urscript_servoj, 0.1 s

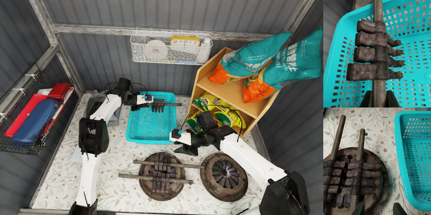R joints 26 92 71 -42 -40 -55, 281 -44 177, 1 73 -68, 100 0 2, 33. L joints -7 141 127 -43 41 77, 571 125 115, 33 -70 -63, -91 -6 -40, 16. Camera -47 17 871, 62 2 -78, 6 -100 2
servoj([0.4507, 1.5997, 1.2356, -0.7413, -0.6935, -0.9562]) # right
rq_move(160) # right
servoj([-0.1209, 2.4627, 2.2107, -0.7442, 0.7087, 1.3495]) # left
rq_move(211) # left

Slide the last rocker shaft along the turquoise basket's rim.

servoj([-0.1265, 2.2409, 1.9974, -0.7303, 0.7263, 1.3525]) # left
rq_move(255) # left
